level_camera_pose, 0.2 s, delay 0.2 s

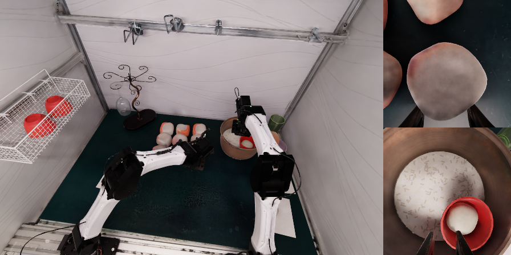R 278 643 584, 23 89 39, 95 -13 -27, 25. L 44 764 480, 12 89 44, 97 -1 -24, 51. Camera 804, 3 72 69, 100 -4 0
R570661396523589539595487473025 L511691370512589544597499476051

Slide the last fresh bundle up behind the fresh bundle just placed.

R570661396523589539595487473024 L512692375512589545597500475050
